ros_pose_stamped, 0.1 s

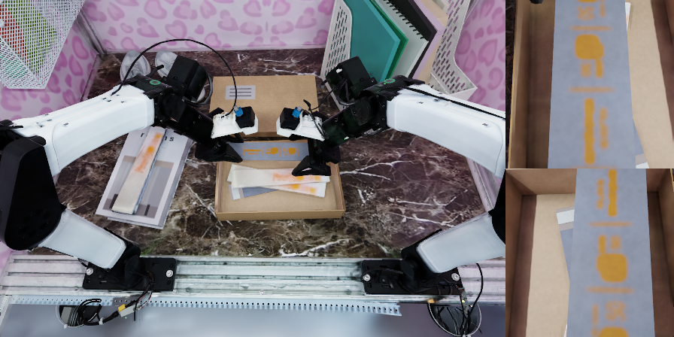R 236 -64 139, -3 67 -74, 100 2 -3, 88. L 249 67 139, 0 -65 -76, -100 3 -2, 44. Camera -119 1 713, 49 5 -87, 2 -100 -4
right_pose: {position: {x: 0.2359, y: -0.0643, z: 0.1395}, orientation: {x: -0.658, y: -0.661, z: -0.242, w: 0.266}}
right_gripper: {position: 0.0884}
left_pose: {position: {x: 0.2492, y: 0.0667, z: 0.1389}, orientation: {x: 0.649, y: -0.677, z: 0.249, w: 0.241}}
left_gripper: {position: 0.0440}

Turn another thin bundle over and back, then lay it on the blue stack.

right_pose: {position: {x: 0.2406, y: -0.0691, z: 0.1329}, orientation: {x: -0.666, y: -0.665, z: -0.235, w: 0.244}}
right_gripper: {position: 0.0887}
left_pose: {position: {x: 0.2443, y: 0.0695, z: 0.1362}, orientation: {x: 0.661, y: -0.670, z: 0.234, w: 0.245}}
left_gripper: {position: 0.0254}
